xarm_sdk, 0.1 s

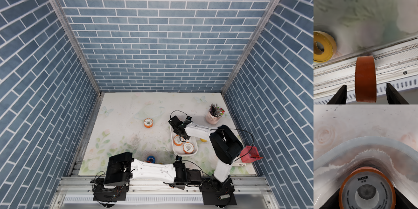R 334 -155 25, 43 -27 -86, -51 -86 1, 70. L 14 -50 67, 9 -2 -100, -29 -96 -1, 60. Camera -115 50 901, 63 -1 -78, 0 -100 1
right.set_servo_cartesian([334.2, -155.4, 24.9, 179.5, -30.6, -30.7])
right.set_gripper_position(641)
left.set_servo_cartesian([13.9, -50.4, 67.5, -179.5, -5.0, -16.8])
left.set_gripper_position(554)

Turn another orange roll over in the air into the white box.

right.set_servo_cartesian([334.1, -156.4, 24.8, 179.5, -30.5, -30.7])
right.set_gripper_position(780)
left.set_servo_cartesian([13.9, -50.4, 67.5, -179.5, -5.0, -16.9])
left.set_gripper_position(555)
